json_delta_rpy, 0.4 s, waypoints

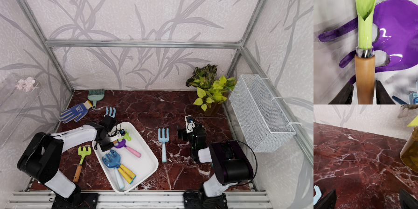R 377 -252 82, 92 16 -36, 21 -97 11, 94. L 283 209 23, 21 7 -98, -84 -50 -21, 35. Camera -135 -66 884, 64 -1 -77, 0 -100 1

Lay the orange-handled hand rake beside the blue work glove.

{"right": {"position": {"x": 0.1, "y": 0.0, "z": 0.1}}, "left": {"position": {"x": -0.1, "y": 0.0, "z": -0.1}, "rotation": {"roll": -0.1, "pitch": 0.1, "yaw": 0.0}, "grip": 0.00}}
